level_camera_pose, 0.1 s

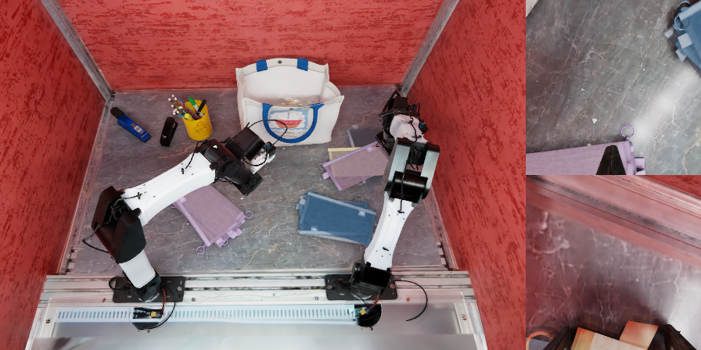R 447 967 598, 32 94 13, 37 0 -93, 70. L -42 835 418, 25 94 23, 66 0 -75, 0. Camera 982, -1 88 47, 100 1 0
R612742399532594513537500407070 L489709354525594523566500425000

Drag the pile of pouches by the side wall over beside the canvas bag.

R607741398531595511534500406070 L489709355
